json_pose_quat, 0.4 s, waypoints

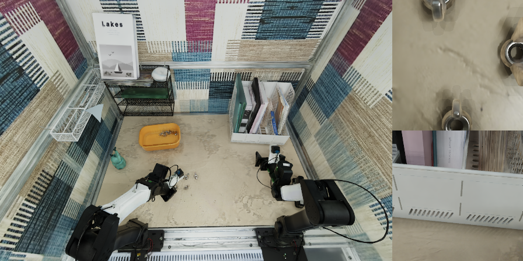R 368 -316 98, 97 -2 -26, -1 -100 4, 89. L 212 180 21, 26 -33 -91, -77 -64 1, 3. Camera -104 64 904, 62 -1 -79, -2 -100 0
{"right": {"position": [0.368, -0.316, 0.098], "rotation": [0.017, 0.793, 0.009, 0.609], "gripper": 0.089}, "left": {"position": [0.212, 0.180, 0.021], "rotation": [0.095, 0.883, -0.416, 0.194], "gripper": 0.003}}

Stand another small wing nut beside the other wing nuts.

{"left": {"position": [0.212, 0.180, 0.028], "rotation": [0.094, 0.886, -0.412, 0.193], "gripper": 0.024}}
